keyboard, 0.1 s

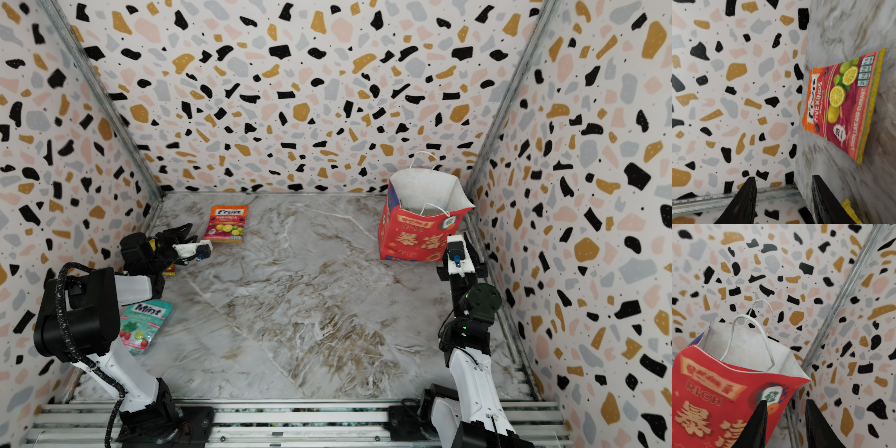R 288 598 454, 5 -18 98, 90 -41 -13, 28. L -417 758 592, 29 25 93, 10 95 -28, 39. Camera 888, 1 77 64, 100 -1 0

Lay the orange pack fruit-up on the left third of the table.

R> x1
